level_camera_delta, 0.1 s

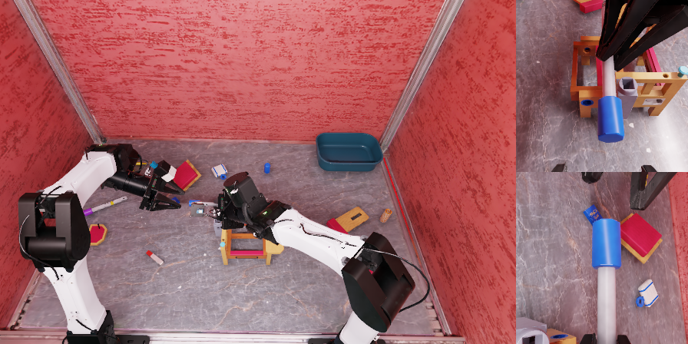R -97 705 452, -59 61 53, 3 -64 77, 10. L -209 700 468, 88 46 -8, -5 -8 -100, 41. Camera 872, 2 78 63, 100 -2 0

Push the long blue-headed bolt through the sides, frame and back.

R506512504501501499490 L499500500500500500501
